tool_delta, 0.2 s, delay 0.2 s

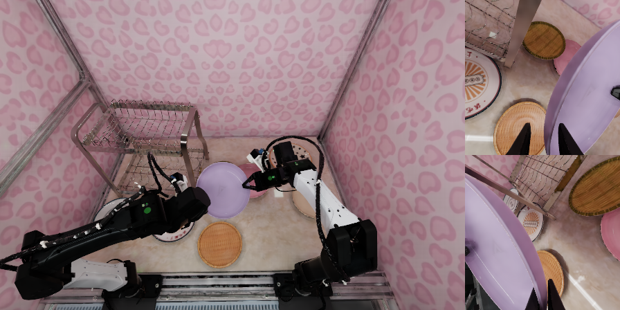R 46 667 412, -80 60 11, 56 65 52, 6. L -118 640 327, 21 74 64, 88 -43 21, 30. Camera 890, -1 77 64, 100 1 0

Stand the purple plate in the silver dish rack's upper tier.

R500500500500500500494 L503506508497500500499
